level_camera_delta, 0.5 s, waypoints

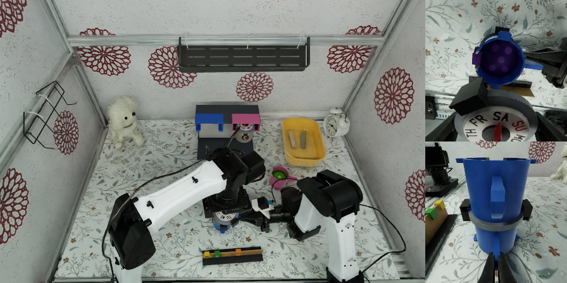R 103 856 365, -99 16 -2, -2 2 100, 7. L 39 712 321, 1 100 0, 98 -1 17, 77. Camera 897, 0 77 64, 100 0 0

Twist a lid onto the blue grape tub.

R500500500500500500493 L504517522500487499460
